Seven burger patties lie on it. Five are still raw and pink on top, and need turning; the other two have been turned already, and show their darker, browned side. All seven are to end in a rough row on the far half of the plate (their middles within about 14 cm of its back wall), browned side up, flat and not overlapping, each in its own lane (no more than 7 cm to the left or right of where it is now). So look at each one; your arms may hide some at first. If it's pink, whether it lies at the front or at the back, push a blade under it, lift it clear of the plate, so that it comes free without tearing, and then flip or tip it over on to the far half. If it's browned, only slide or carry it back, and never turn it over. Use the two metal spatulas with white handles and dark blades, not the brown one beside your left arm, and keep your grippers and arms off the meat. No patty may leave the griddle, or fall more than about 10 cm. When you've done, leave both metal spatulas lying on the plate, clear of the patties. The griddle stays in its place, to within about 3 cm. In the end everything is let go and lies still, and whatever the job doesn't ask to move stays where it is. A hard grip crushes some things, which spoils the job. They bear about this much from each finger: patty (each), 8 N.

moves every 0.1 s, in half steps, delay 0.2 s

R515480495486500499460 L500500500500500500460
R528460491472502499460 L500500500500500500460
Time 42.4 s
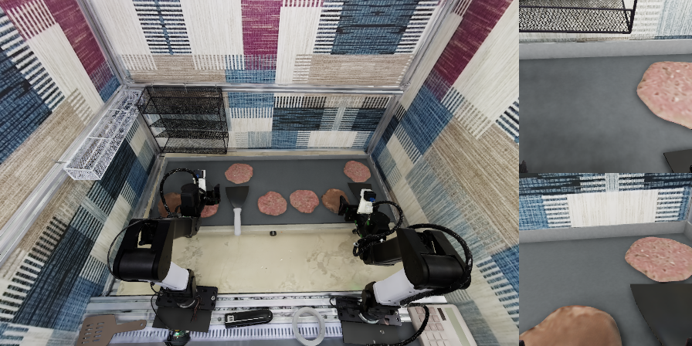C550 R593682373501515599600504498092 L444684389508540591600496493092

R534450490465502500478 L517484483494498501479
R530468493459500500500 L537466466486496501500
R521524486445498502500 L549448456481494503500
R520554479438496503500 L550442452479488502500
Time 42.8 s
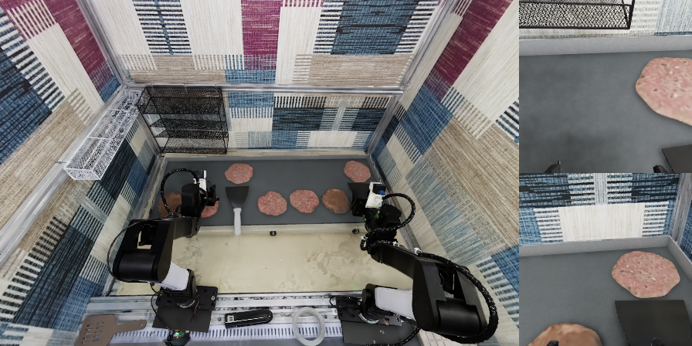C550 R598670373505518598600502495053 L446684387509542590600497492053

R519542475444496504500 L544458449473482503500
R520518479455496502500 L541482443467480504500
R520510481461496501500 L538502436464478506500
R520512481463496501500 L535506435466478508500
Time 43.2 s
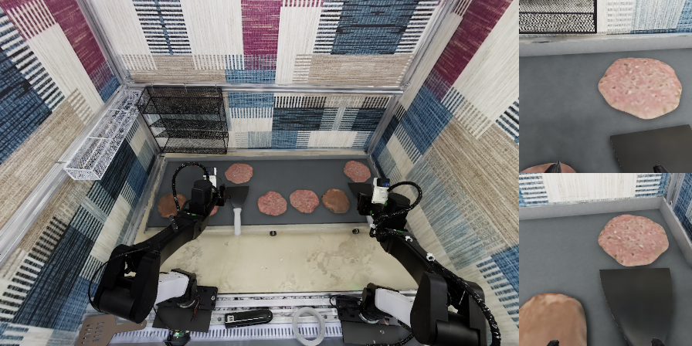C550 R603674371506543590600502493053 L458674380509548587600497491053

R517518483465498502500 L530508436468478506500
R511518486471496503500 L510500455478478506500
R507520487475496501500 L505504464483478505500
R508516489479496502500 L504510470485480505500
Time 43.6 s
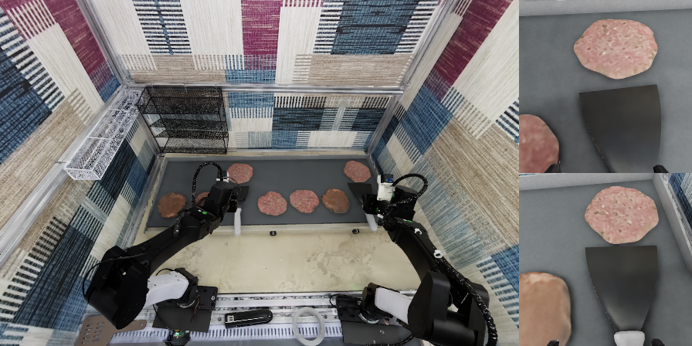C550 R607675369506557582600500492053 L468675371505562578600498495053

R509512494484496501500 L507512475487484506500
R509506498487498502500 L508508479489486504500
R506502499490496500500 L505502485493486503500
R504498501492496500500 L504496489495488503500
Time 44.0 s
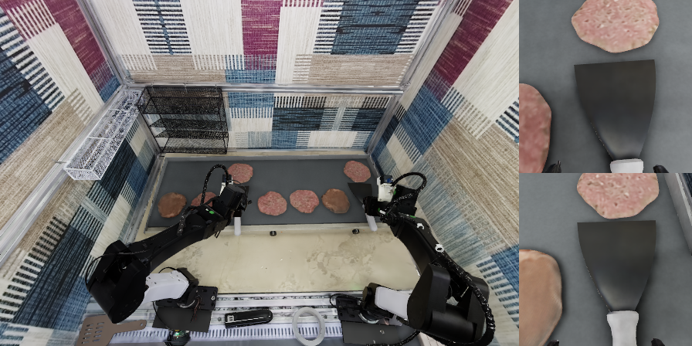C550 R609679367506566575600500492053 L471678366500569573600500500053

R506496503494498501500 L504494491497490504500
R506496503494498501500 L501494492497490504500
R506496503494498501500 L503496493497492504500
R507494503 L503496494497492504500
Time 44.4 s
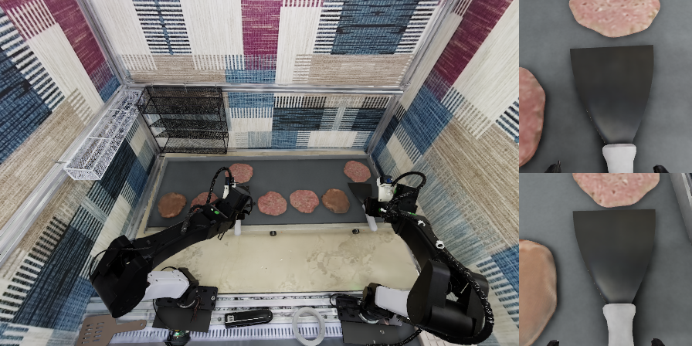C550 R610680366506569572600500492053 L473680363498571570600500503053

R506492503 L500492498500492502500
R504490503 L496488501502494502500
R501490504 L493486503502494502500
R501488506 L493486503501494504500
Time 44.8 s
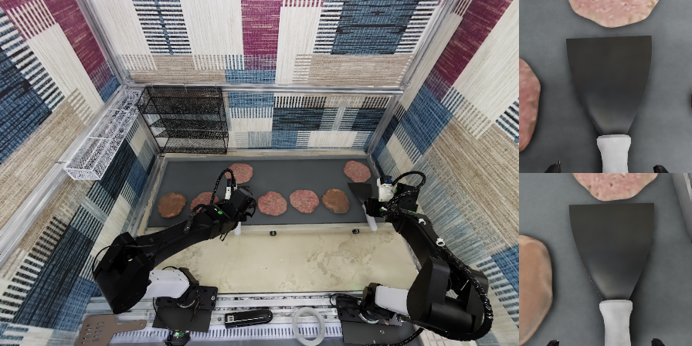C550 R611681366506571570600499492053 L475681361497573568600501504053

R501488506 L493486505501494504500
R501490506 L495488503
R499494504 L496496501
hold
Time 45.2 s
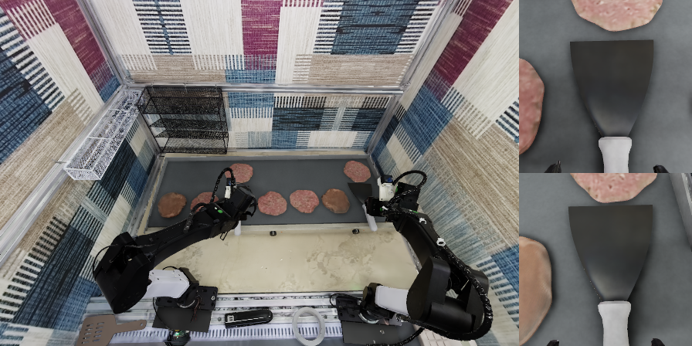C550 R611680366506571570600499492053 L474679362495573569600501506053

hold
hold
hold
hold
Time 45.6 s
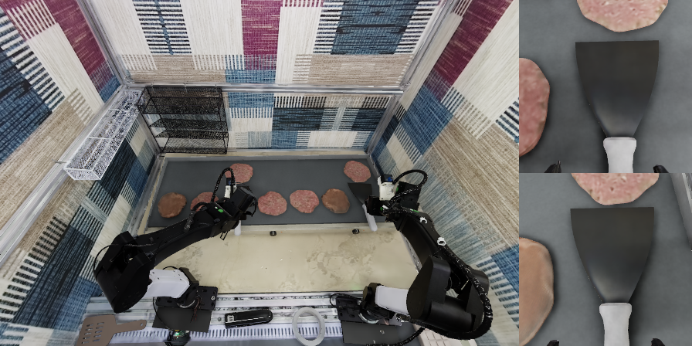C550 R611680366505571570600500493053 L474679362493573568600503507053

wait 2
R506520499 L509520498
R513540498 L515538497
R514558499500498500500 L517556495
R509572496 L511570494
R503552496 L503554494
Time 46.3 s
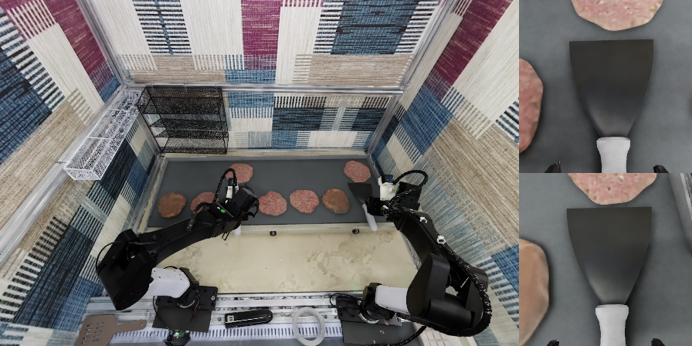C550 R612682367505571570600500493053 L476681362494573568600502506053

R500542500 L500546498
R502534502507496497500 L500540500505496495500
R502540500 L498546498
R498536498 L497540495
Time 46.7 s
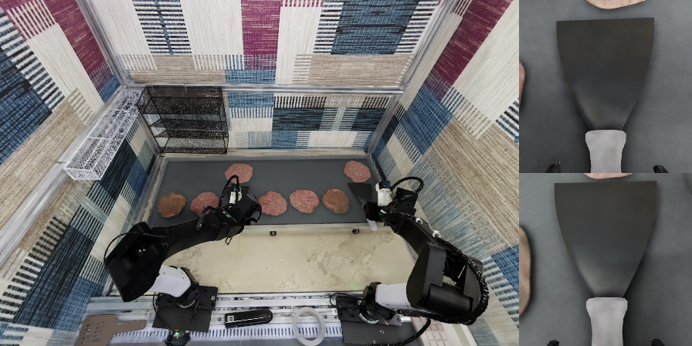C550 R613690366504572569600500494053 L477689361494573568600503506053

R498528498 L496532497
R498524500 L496526497
R496528497 L494532497
R495532493 L493534495
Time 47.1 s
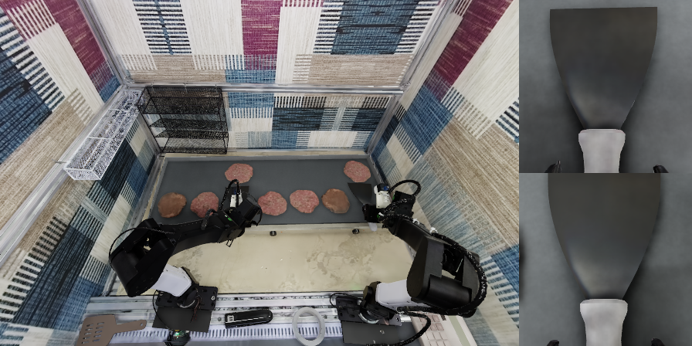C550 R614694367504572569600500494053 L478693361494573569600502507053

R495530493 L493534493
R495528493 L493532493
R497524493 L491528492
R495520493 L491522494
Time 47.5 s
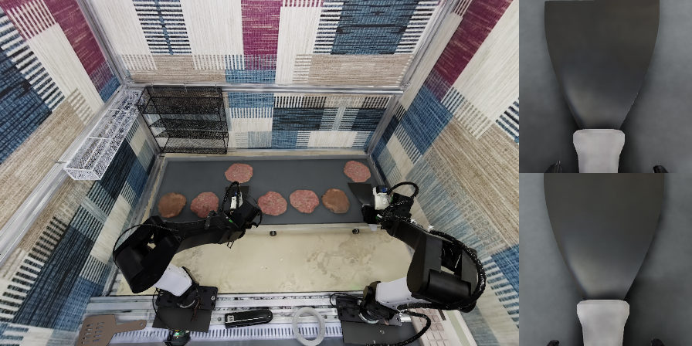C550 R614697367504572570600500494053 L478696362494572569600501507053

R495516493 L491518494
R495514493 L491516494
R496514491 L489516492
R494516489 L487516492
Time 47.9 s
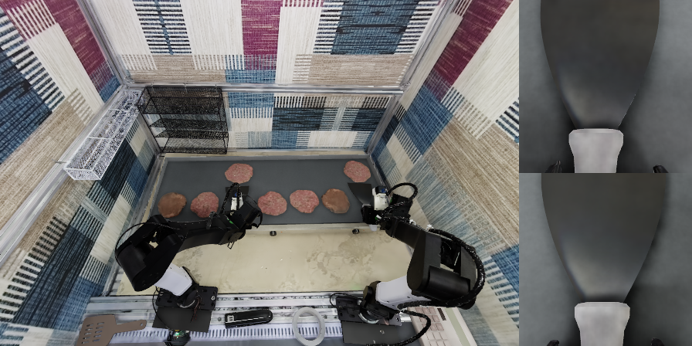C550 R614698367504571570600500495053 L478697362494572569600501507053

R494516489 L489514492
R496514491 L494508497
R497506495
hold
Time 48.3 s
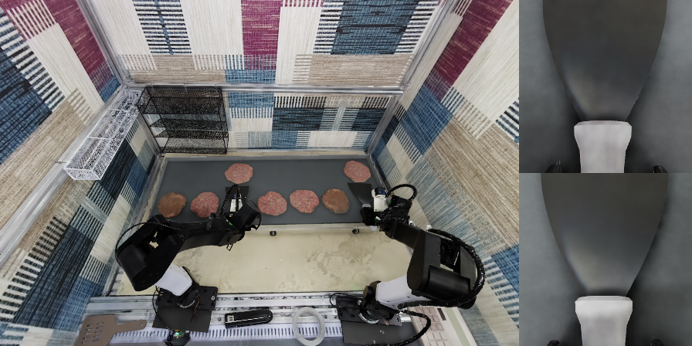C550 R614700366504572570600500495053 L477699361494573569600502507053

hold
hold
hold
R500500500500500500460 L498502498500500502460
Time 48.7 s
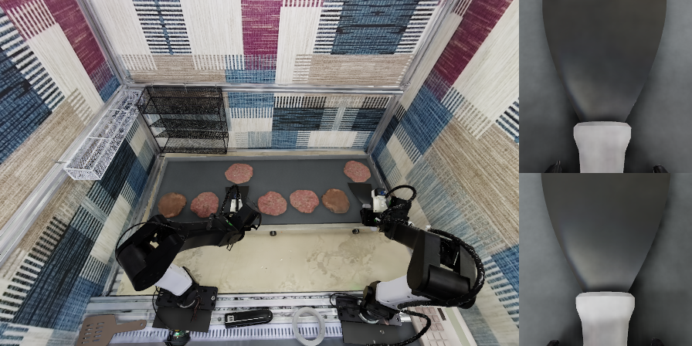C550 R613700366504571570600500495053 L477699361494572569600501508053

R500500500500500500460 L498500498500500502460
R500500500500500500465 L498500498500500502466
R498498500500500500470 L500500500500500500469
R498500500500500500470 L500500500500500500469
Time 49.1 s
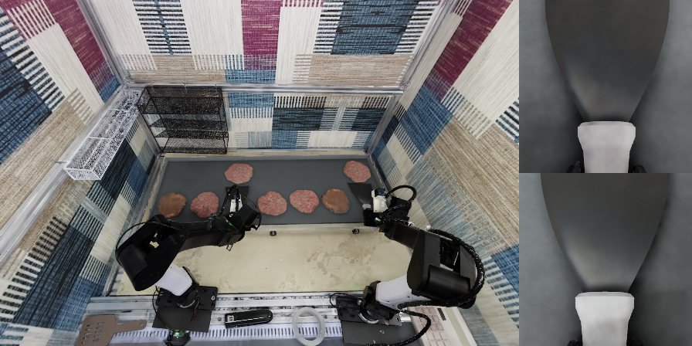C550 R614700366504571570600500494031 L477699361493572569600502508031

R500498500500500500470 L500500498500500500469
L500500500
L498500500
L500500498
L500500500
L497490495498500502490
L493478493495500503490
L485458481486502510490
L479438470477502512490
L486422477481494505490
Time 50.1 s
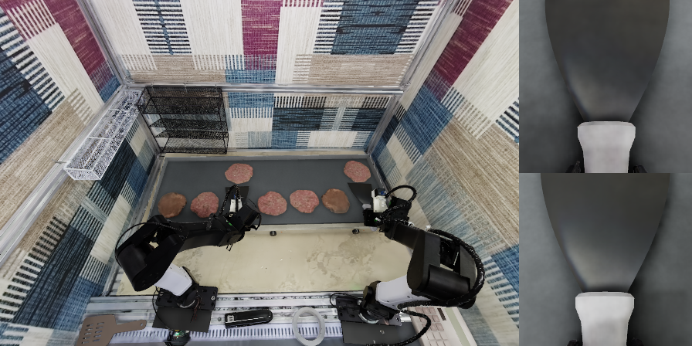C550 R614700366504571570600500494031 L476699360492573568600503508031

L493418484485486495490
R497490495498500502490 L508438467483484493490
R495480493495500503490 L520454449481482492490
R493468480487500506490 L539464432483488493490
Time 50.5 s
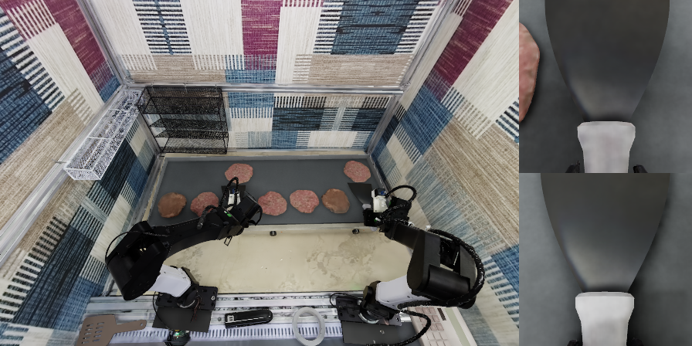C550 R614700366504571570600500494031 L474689358487578562599508511031

R491458472478500506490 L548468428485490493490
R491454472478500506490 L544474437487490495490
R491458472475496503490 L546474441489492496490
R491464470473492503490 L549472444491494496490
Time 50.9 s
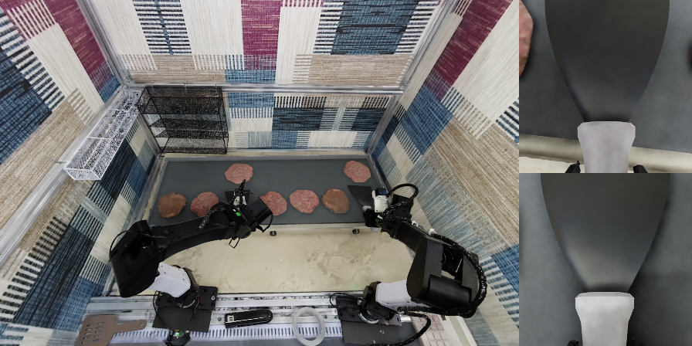C550 R612697362502577564600502494031 L482684348488582556599506513031

R490466468469488500490 L558470442491496496490
R493472474478490500490 L543474455493496497490
R504464489482492499490 L541476457492496499490
R516454501484492497490 L544476451492500499490
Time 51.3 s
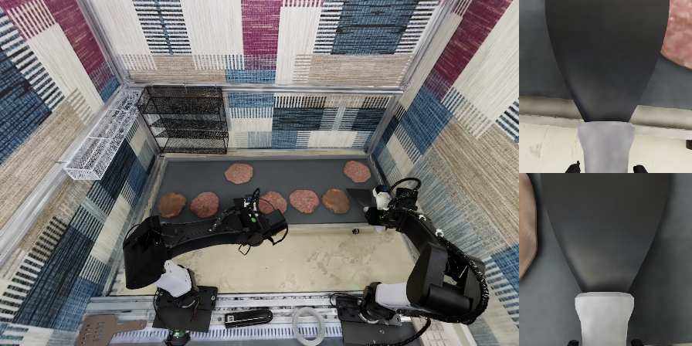C550 R610692358498584553600504498031 L491682340489584553599505511031

R524442515487492495490 L557474444490502498490
R524454515491494496490 L547478454492502499490
R528460524497498493490 L542480459492502499490
R533460533503498493490 L540482461492502499490
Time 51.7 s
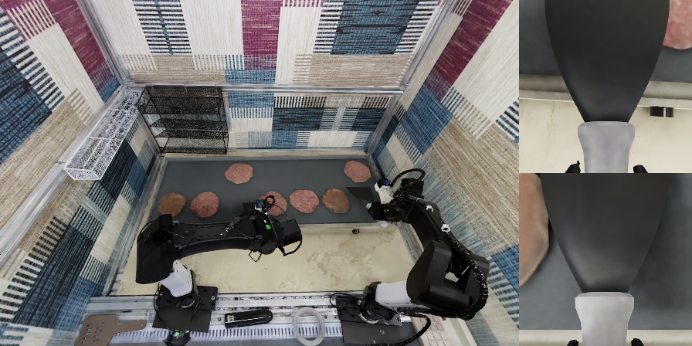C550 R612685359496588548600503502031 L501679333492585552600504508031

R542448549510500492490 L549480456494506499490
R544458549516502489490 L563480459496508491490
R539474540518502489490 L565482465496506487490
R527512521512500492490 L553498477497502485490
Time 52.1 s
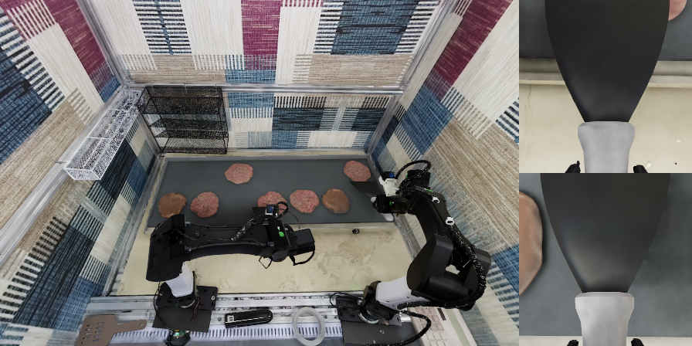C550 R616679364498587549600501503031 L509678327495586551600503505031

R522530512507500495490 L545512486497500485490
R515540505 L532518490496500487490
R511532504502500498490 L512524490496500497490
R509520508502500498490 L496528489495500503490
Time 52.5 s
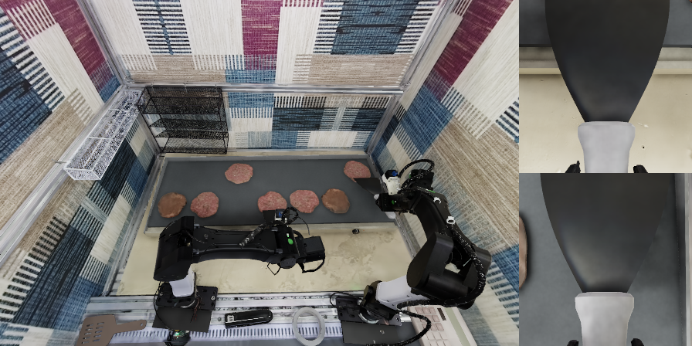C550 R619681365500586552600499502031 L517678324502586552600497502031

R508512510 L488528488495502507490
R509512508502500500490 L486524489494502509490
R507514503 L488518490495502507490
R506514503500502500490 L488518490495500507490
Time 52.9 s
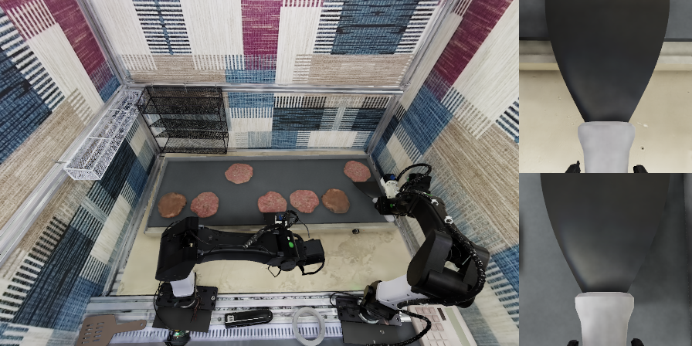C550 R619684364500586551600499502031 L517682324501586552600497502031

R504514503 L486520489494500509490
R504514503500500502490 L486520489494502509490
R505510505 L488516490494502509490
R505506507 L490510490495502507490
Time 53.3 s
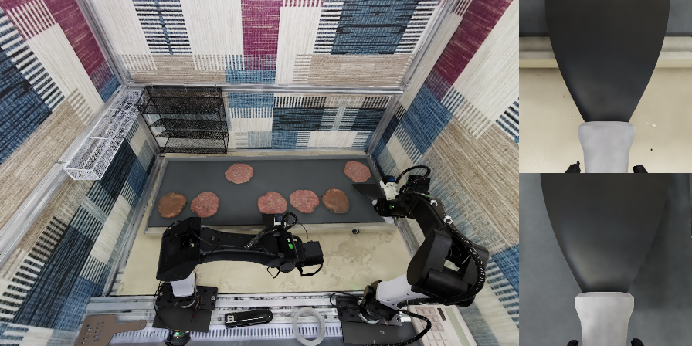C550 R619686363499587549600500502031 L516684323499586551600499503031

R505504507 L494506491495500505490
R504502509 L494504491495500505490
R505504507 L494504491495502505490
R505504507 L493502493495502505490
R505502507 L493500493
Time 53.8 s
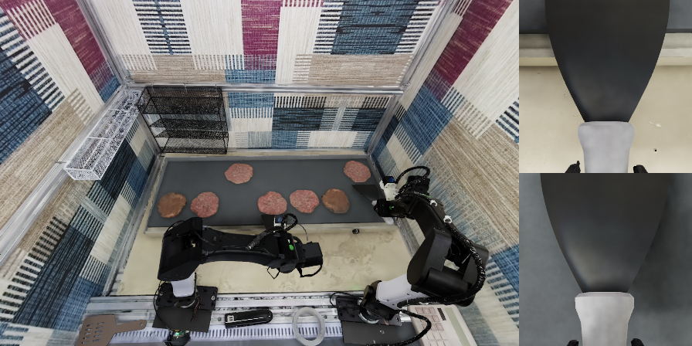C550 R619687363499587549600500502031 L516686323499586551600500502031

R503500507 L493500495
R501498506 L496500497
hold
hold
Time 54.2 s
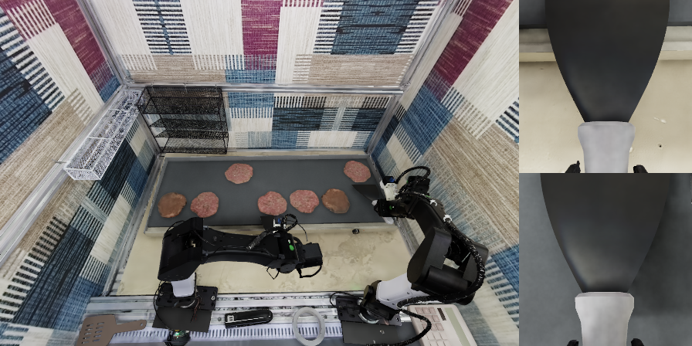C550 R619687363499587549600500502031 L515686322497587550600502502031

hold
L502496500
L504496501
L504496501
L504496501
L504496501
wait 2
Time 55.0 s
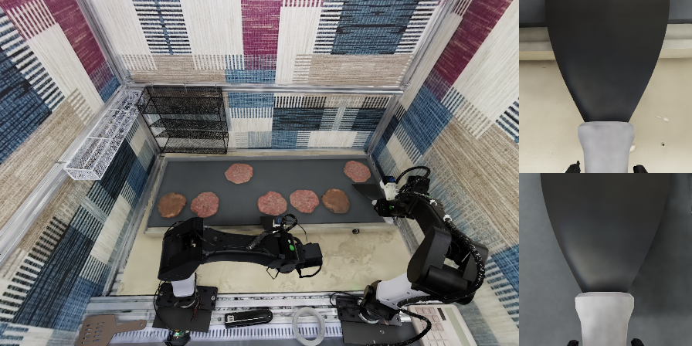C550 R619687364499587550600500502031 L514686322497587549600503502031

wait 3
L502516500501506496490
L506530501501512492490
L496542499501512494490
L484540497500508498490
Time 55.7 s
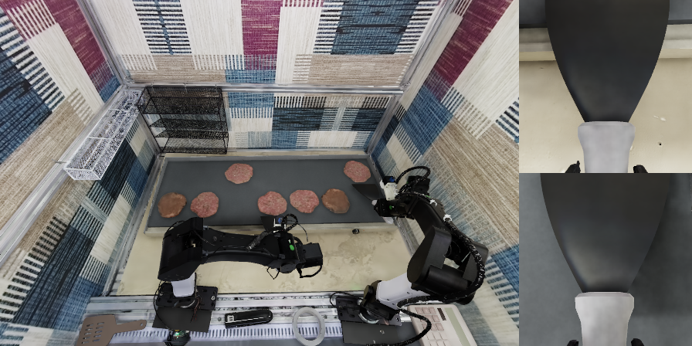C550 R619687364499587550600500502031 L515687322498587549600502501031

L491522504500502498490
L492518511498498500490
L500516533498490500490
L511516551498482498490
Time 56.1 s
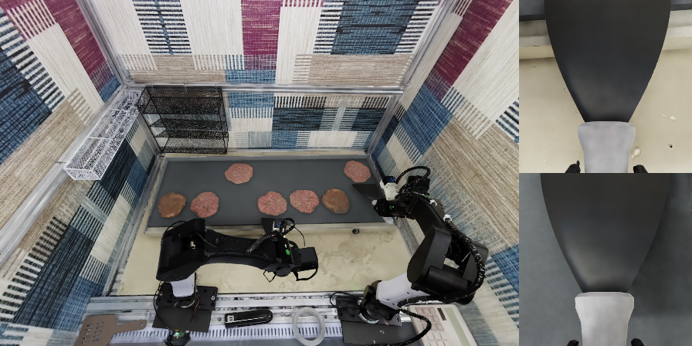C550 R619687364499587550600500502031 L514691322499587550600502497031

R504510509505504497490 L525514574498490502490
R507522518509506496490 L537508586497502504490
R507524516509508496490 L531502565499510504490
R502538502502506498490 L514486564500514500490
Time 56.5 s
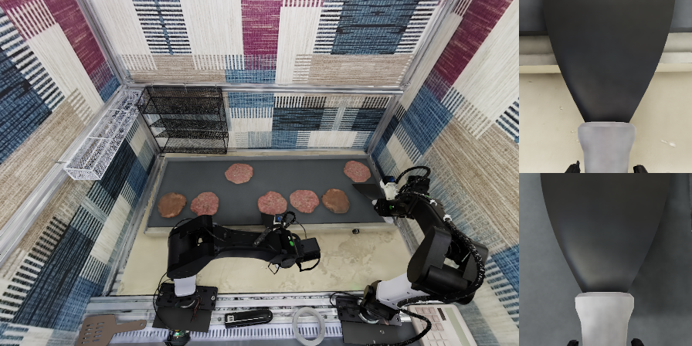C550 R620687364499586551600500502031 L516693329495587549600504502031

R495542493498504500490 L498472567501516496490
R494540489496504499490 L493466568501514494490
R494536489494504499490 L496462585504508489490
R496532489494502499490 L501460590507506487490
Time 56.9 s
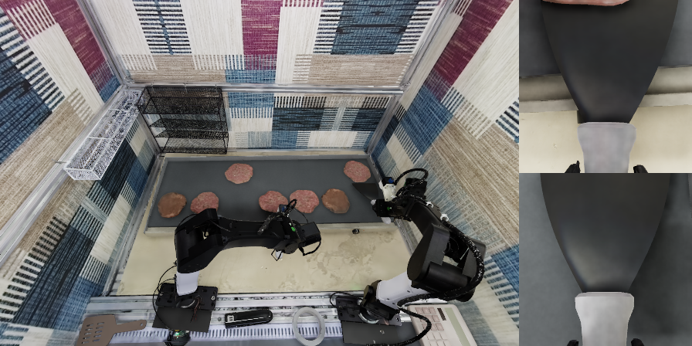C550 R620691365500585553600500500031 L517693338494588547600508497031

R498528491494502499490 L512460579507506485490
R500528510494500499490 L512468586507504485490
R502528531494498499490 L510482589504504491490
R502524533494498499490 L509492573503504493490
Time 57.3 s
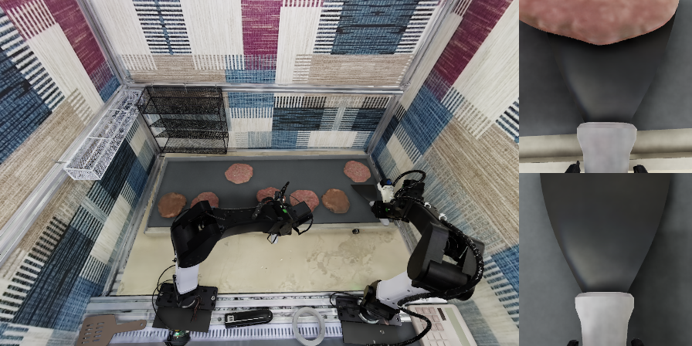C550 R619693365500585552600500500031 L514691350495588547600508496031

R504518535492500499490 L508498579501502494490
R502514531490502500490 L507498583499502494490
R504514523488504500490 L510492579499502494490
R501496537490506500490 L507488583503498493490
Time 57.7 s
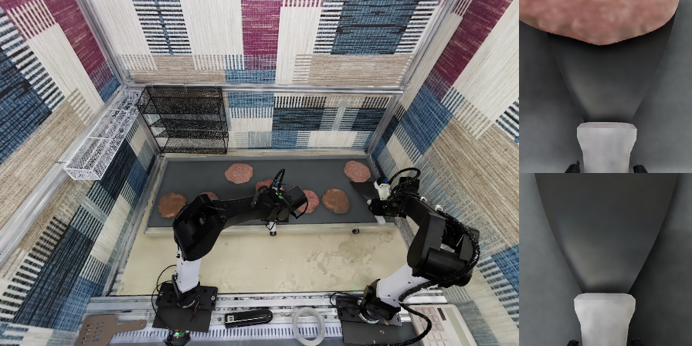C550 R619697370498587549600501502031 L513691361495589545600508496031

R500478553494506499490 L505490580503498493490
R500462573496506497490 L507490583503498493490
R501468551499506496490 L506490564503498493490
R502472553501506496490 L504490564505498493490
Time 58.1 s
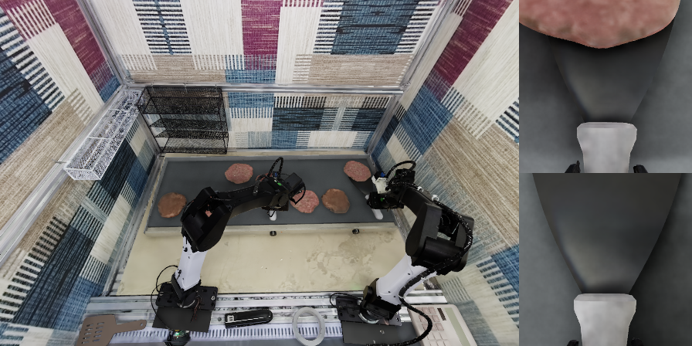C550 R619696377497589545600503502031 L513691373495590544600507497031

R502484553501506496490 L505492562505500493490
R503486562 L506492564505500493490
R502484564507502495490 L504494564505498493490
R502480555509500496490 L503492560505498493490
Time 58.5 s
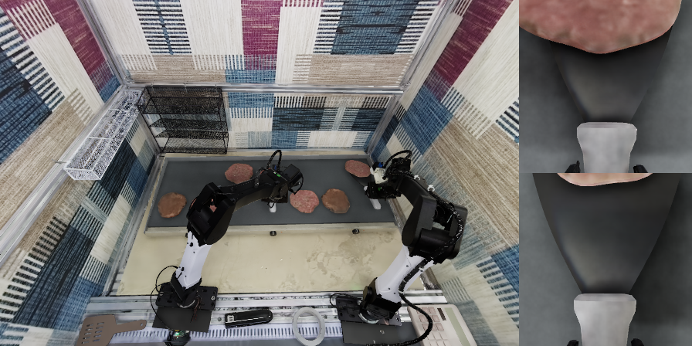C550 R619693386498590544600502501031 L513692381495590544600506498031

R505480550509500496490 L507490552505498493490
R506480546509500494490 L506490546505498493490
R503478539511500494490 L505490538505498493490
R502478533511500494490 L504490535508498491490
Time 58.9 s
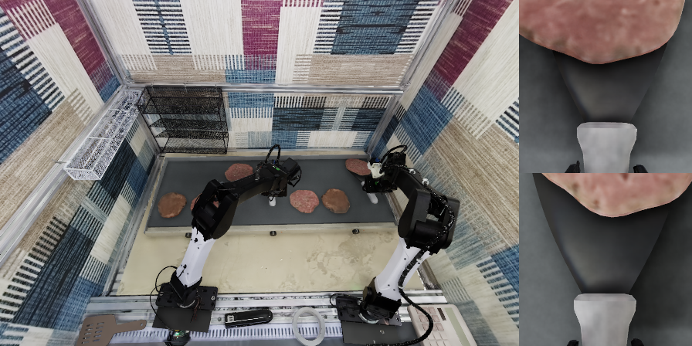C550 R619694393498590544600502501031 L513692388495590543600506499031

R502478531511502496490 L506490536508498491490
R504478533511500494490 L505490540508496491490
R504478533511500494490 L506490544510494490490
R504478533511500494490 L504490542510494490490
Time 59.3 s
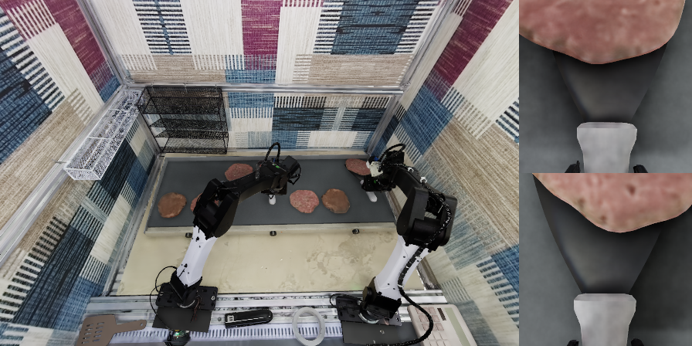C550 R619695395497590544600502502031 L513692390495590543600506499031

R505478529511500494490 L506488536510496492490
R505476527511502494490 L506488534510496492490
R504476523511502494490 L507488530510496492490
R506476523511502494490 L505488525508496491490
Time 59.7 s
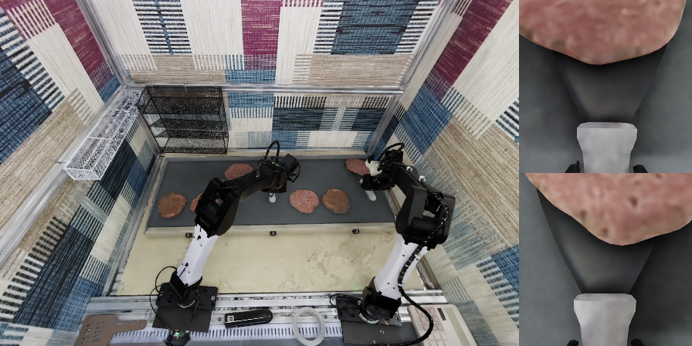C550 R619695396497590544600502502031 L513693393495590543600506500031

R506476523511502494490 L505488525508496491490
R506476523511500494490 L505488525508496491490
R506476523511500496490 L504488521508498491490
R506478522511500496490 L507488516507498493490
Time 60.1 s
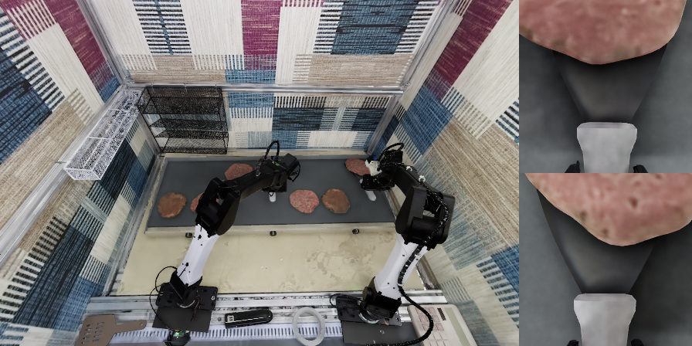C550 R618695396498590544600502502031 L513693394495590544600505500031

R505480519509500498490 L508490510505500495490
R503482517509500498490 L507492503
R503484517509500498490 L506492503
R504488513507500497490 L506492503
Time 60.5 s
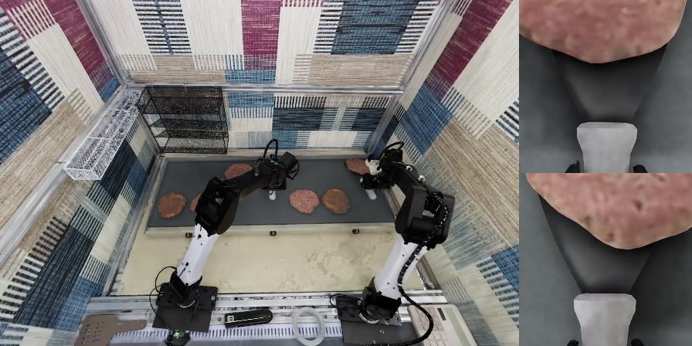C550 R619694397499590545600501502031 L513692396496589545600504502031

R502490511 L506492503
R503492507 L504494503
R501494504 L504494503
L504494503
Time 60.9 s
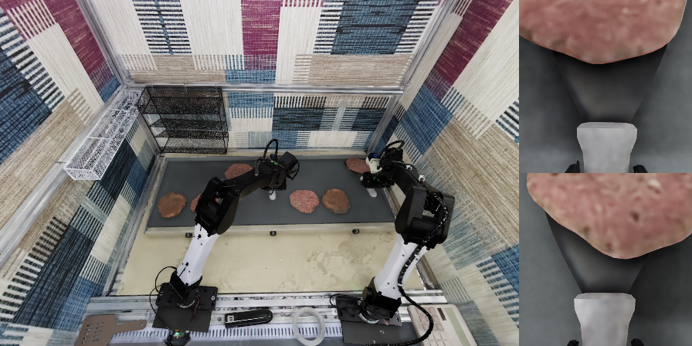C550 R619693399499589547600500502031 L513692396497589546600503502031

L502494502
L502494502
L500496502
L502496502
L500496502
L500496502
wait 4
R499502494
R500504488498500502490
R501498494504500501490 L506494509515498497490
R502492498510500500490 L511492516528496493490
R506486503523498498490 L505496505532494494490
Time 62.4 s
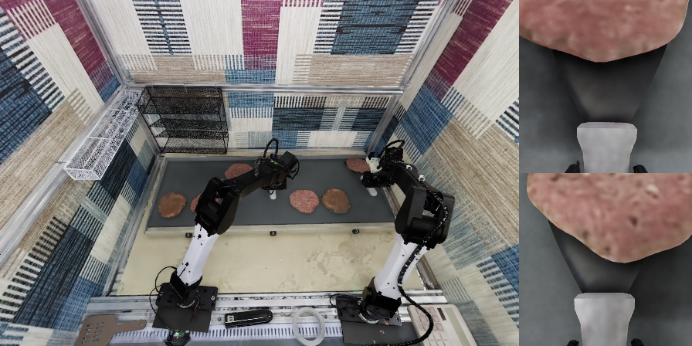C550 R619693399500588547600499502031 L513692396498589546600502501031

R507478507533496498490 L496492487531492498490
R502480490533496500490 L486480469528490503490
R499482475532496502490 L476476453523488508490
R494488456526496505490 L477466437517490507490
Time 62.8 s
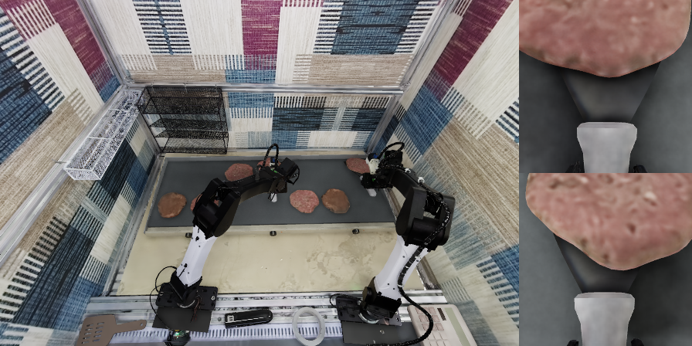C550 R619694400501584554600498502031 L515695396499583556600500502031

R491498441517496507490 L482462423513490505490
R489504449509496508490 L483470440507490503490
R488500435505496507490 L482482434503488505490
R485492420503496507490 L476500422499486508490
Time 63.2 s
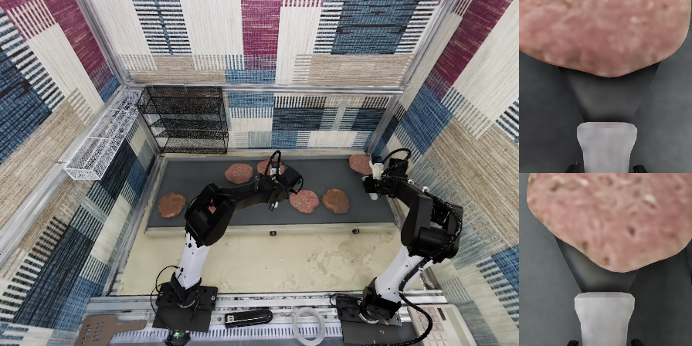C550 R619691396501576565600497501031 L515689387498578563600500503031

R486494422499496506490 L467514427496486511490
R485498420497498506490 L471518415493490513490
R481510417493498507490 L476514412493492513490
R475530406486500508490 L474512410493492515490
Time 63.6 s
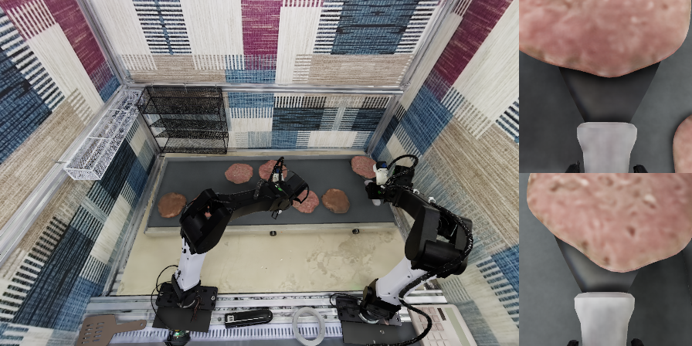C550 R619687388501572569600498501031 L518686378499576565600497505031

R467536396482498509490 L478510410493494513490
R459538391480496508490 L479510417495496513490
R453540381478494510490 L476512420495496513490
R461542403480494510490 L470514442495496515490
